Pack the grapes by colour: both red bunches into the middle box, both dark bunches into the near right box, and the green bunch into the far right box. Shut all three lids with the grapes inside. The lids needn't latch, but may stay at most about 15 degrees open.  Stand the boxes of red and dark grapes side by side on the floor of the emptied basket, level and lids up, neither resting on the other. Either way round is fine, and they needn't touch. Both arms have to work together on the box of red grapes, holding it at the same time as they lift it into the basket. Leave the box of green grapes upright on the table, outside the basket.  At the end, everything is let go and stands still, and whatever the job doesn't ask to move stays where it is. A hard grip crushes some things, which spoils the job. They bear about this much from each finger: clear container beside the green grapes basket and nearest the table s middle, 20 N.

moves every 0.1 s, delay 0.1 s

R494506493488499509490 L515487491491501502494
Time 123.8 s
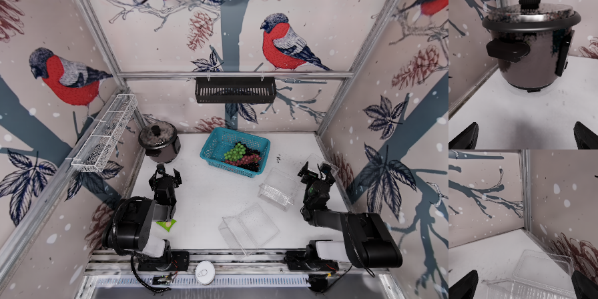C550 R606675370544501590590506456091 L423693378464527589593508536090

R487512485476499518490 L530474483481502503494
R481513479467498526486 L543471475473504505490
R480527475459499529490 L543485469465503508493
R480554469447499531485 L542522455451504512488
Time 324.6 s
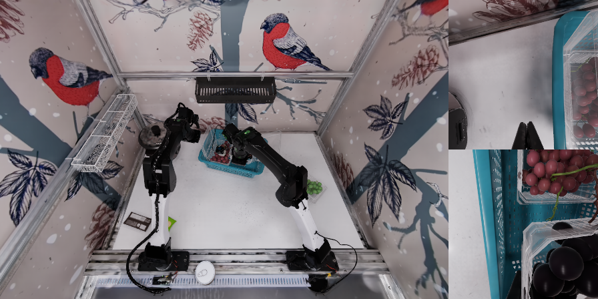C550 R517682388502595531524470592005 L460687425516587546596498470000

R502501501
hold
hold
hold
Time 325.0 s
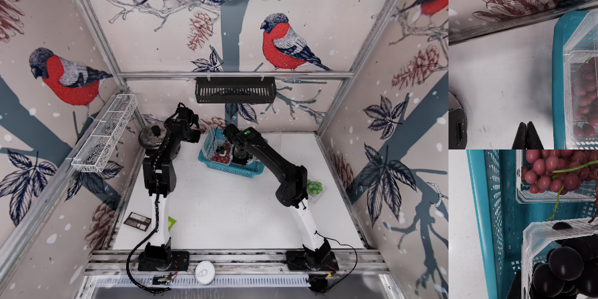C550 R517683388502595530525470592005 L460687425516587546596498470000

hold
hold
hold
hold
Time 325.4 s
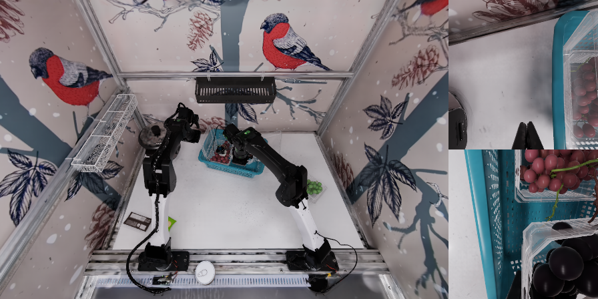C550 R518683388503595531525470592005 L460687425516587546596498470000

hold
R502507499498500501496
R504514498497500501496
R505521497496500501496
R506518498496500503496
R502509502498500506496
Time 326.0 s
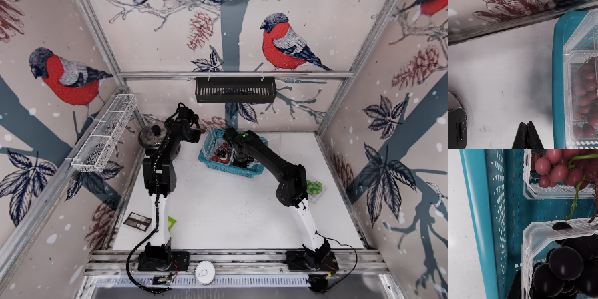C550 R520691387507596526524473593005 L460687425516587546596498470000

R499504505499499507496
R497501506498499507496
R496504505497499506496
R497508504496499506496
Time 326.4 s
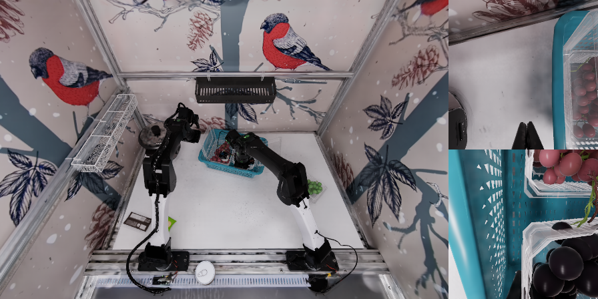C550 R521695389504597524525476594005 L460687425516587546596498470000

R497513504495499505496
R497516504494499504496
R496516504493499504496
R497514503493500504496
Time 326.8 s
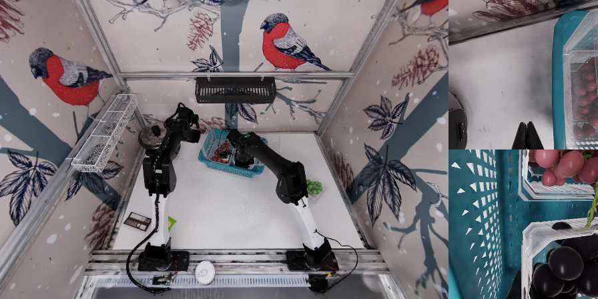C550 R521698391502598521525479595005 L460687425516587546596498470000

R500512500493500504496
R502509496493500503496
R501508495493500503496
R501509496493500503496
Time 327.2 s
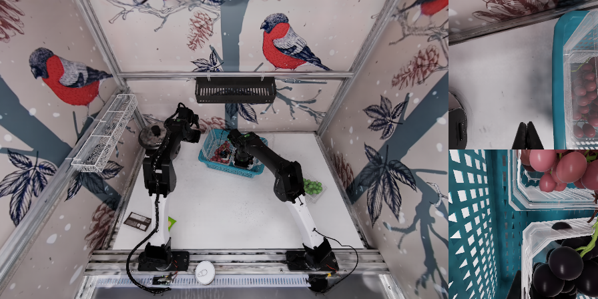C550 R521702393500598519525482595005 L460687425516587546596498470000

R500508496494500502496
R502509495494500502496
R502509495494500502496
R502506495494500502496
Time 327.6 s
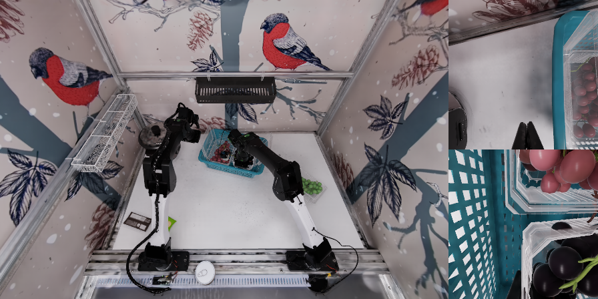C550 R521704394500599517525484595005 L460687425516587546596498470000

R502506495494500502496
R501505494495500502496
R501502493495500502496
R500501493496500502496
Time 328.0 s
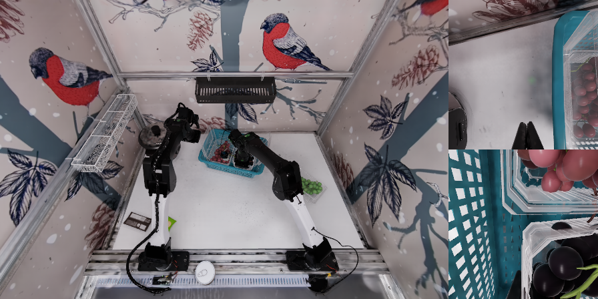C550 R521705394499599515525485596005 L460687425516587546596498470000

R500501493496500502496
R501501494496500501496
R501501495497501501496
R501501495497501501496
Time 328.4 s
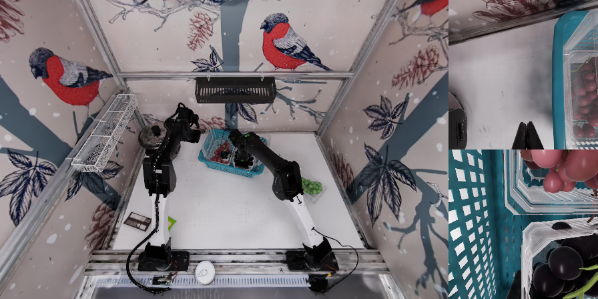C550 R521705394498599514525486596005 L460687425516587546596498470000

R500501496
R500501496
R500501496
R500501496
R500501496
R500501496
R500501496
R500501497
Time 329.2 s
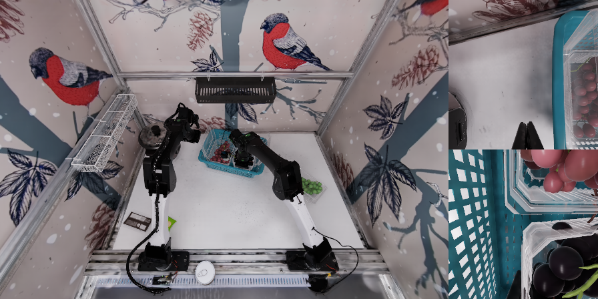C550 R521705394498599514525487596005 L460687425516587546596498470000

R500501497
R500501497
R500500497
R500500497
R500500498
R500500498
R500499498
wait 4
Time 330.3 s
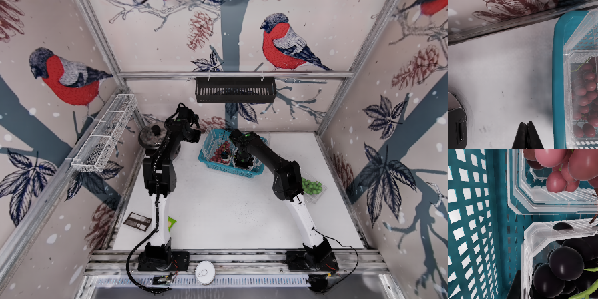C550 R521705394497599513526489596005 L460687425516587546596498470000

hold
hold
hold
hold
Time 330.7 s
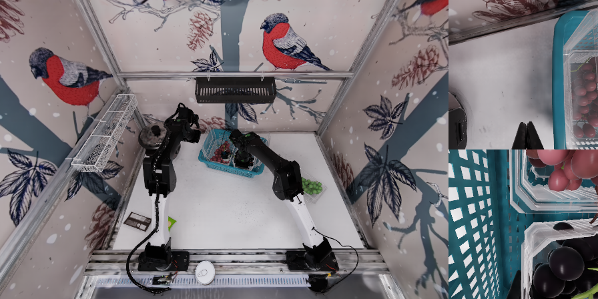C550 R521705393497599512526489596005 L460687425516587546596498470000

hold
R502499501
R504499501
R505498500
R506498501
R505498503
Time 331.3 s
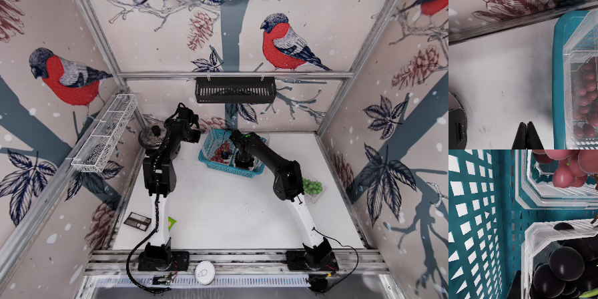C550 R522705392498599511526490596005 L460687425516587546596498470000

R504498505
R503498506503499500514
R502498506503499500505
R502497507503499500508
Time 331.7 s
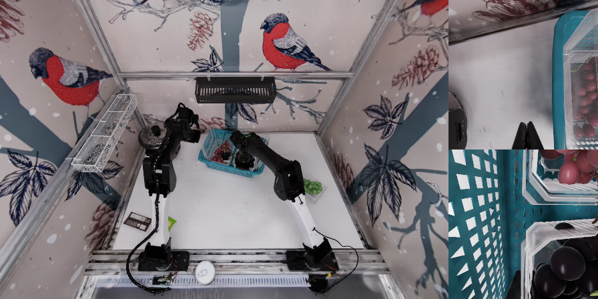C550 R522706391498600509526492596010 L460687425516587546596498470000

R499494510505499500500
R499493510505499500505
R499493509505499500500
R498488510505499500500
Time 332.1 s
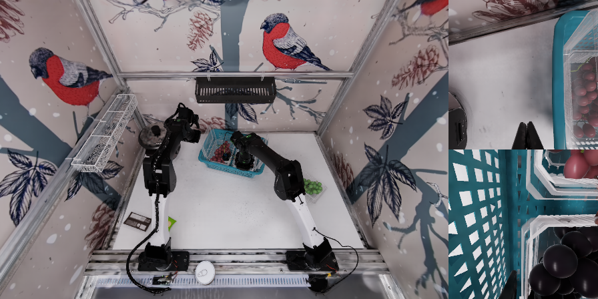C550 R523707390498600508527493596015 L460687425516587546596498470000

R497483511505499501500
R496480511505499501500
R497485508503499500500
R497485506504501499500
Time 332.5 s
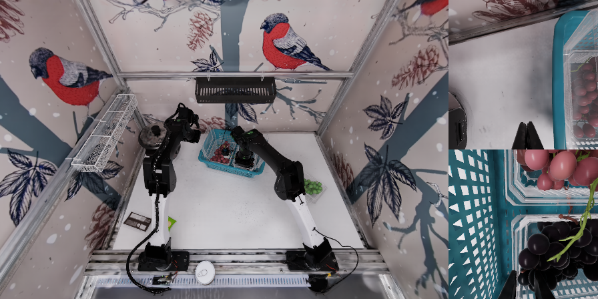C550 R522698394495599516527486595015 L460687425516587546596498470000

R495484506506503499500
R494483506508507500500
R493476506511511501500
R491475504510510503500
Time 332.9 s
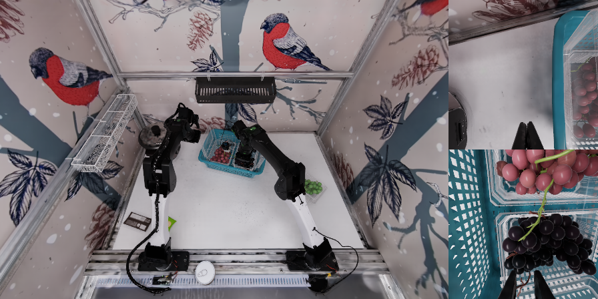C550 R522691398495597524530479593015 L460687425516587546596498470000

R489463498510513507500
R491458493508517510500
R493466492505516509500
R496468487502518511494 L511498495
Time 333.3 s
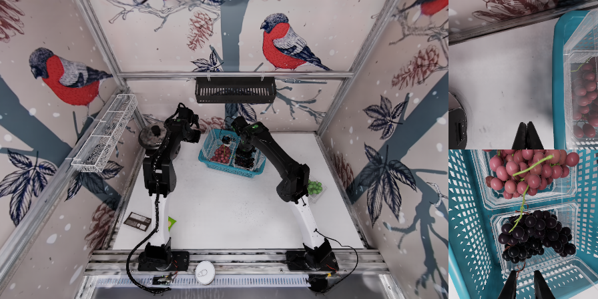C550 R521680397493594533542472586015 L460687425516587546596498470000

R498469482500520512494 L522495490
R498478483499516509500 L521496491
R501479480498518510500 L524491489
R503483477496520510500 L522484489502497501500
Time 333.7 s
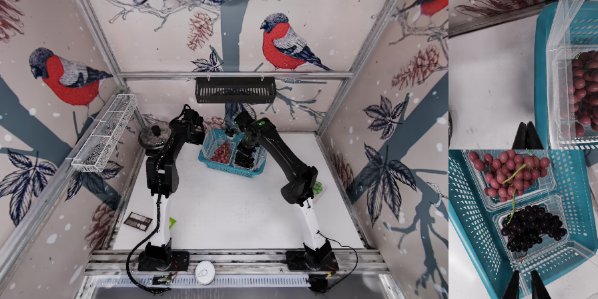C550 R523669394490592538559475577010 L467689422518588543595497468000

R509489473494523511500 L525484487502497501500
R512489472494525512500 L528483486502497501500
R515492472494527512500 L529484485502497501500
R515493476495528513500 L526485487502497501500
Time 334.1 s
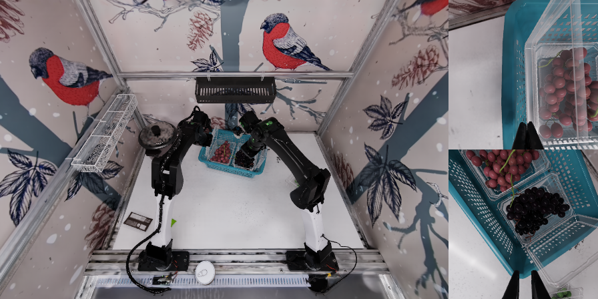C550 R528664385492593535575483564010 L477690419517589542595497467000

R517499479495528512500 L522488488501496501500
R520502482494528512500 L520492489501496501500
R523505487494528512490 L519496490500496501500
R523507491495528512490 L519501492500496501500
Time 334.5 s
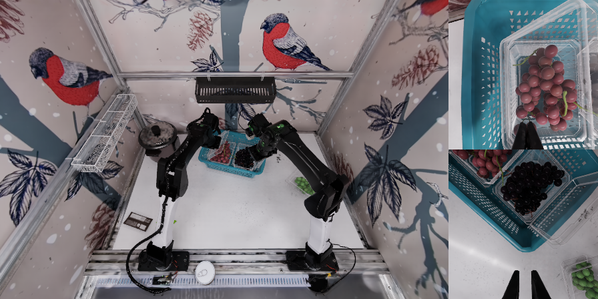C550 R537662376492594532590493543005 L487691416516590541595498467000

R526511496495528511500 L517507493500496501500
R527514500495528511500 L516513495499497501500
R528518507495528510500 L514518496498497502500
R529521512496527510500 L513522497498497502500
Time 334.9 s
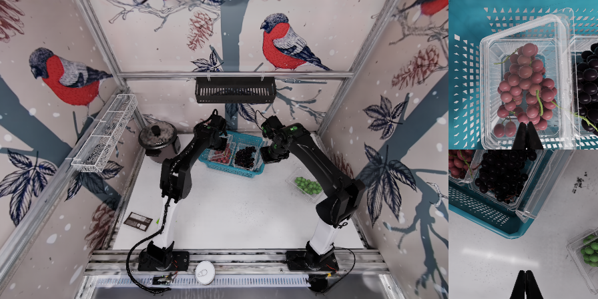C550 R549664373493596528599502516000 L494691413517590541595497468000

R516516511498519508500 L507517499499497502500
R511518518498517508500 L507513501500497502500
R509519526499516508500 L506512501500497502500
R505519524499513506500 L504511502500497502500
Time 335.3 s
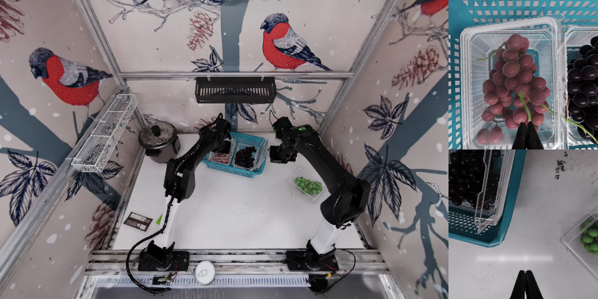C550 R558668375493596526599509494000 L498697411515591538595497468000

R504526531498511505500 L506511502
R498529534497509504500 L508510502
R495527533498507503500 L508511501
R495523531499506503500 L508513501499499501500
